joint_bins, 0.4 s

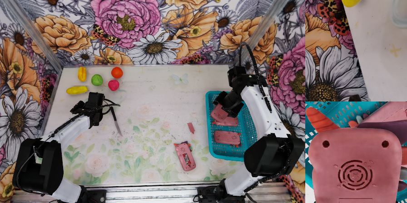R joints -5 105 96 -78 1 38, 351 -338 153, 5 -2 -100, -68 -73 -1, 67. L joints -10 100 58 -20 -55 35, 390 371 110, 42 76 -50, -27 -42 -86, 0. Camera 31 6 843, 48 -2 -88, -3 -100 1

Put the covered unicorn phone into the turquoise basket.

108 139 131 133 133 167 72 128 128 128 128 128 128 0
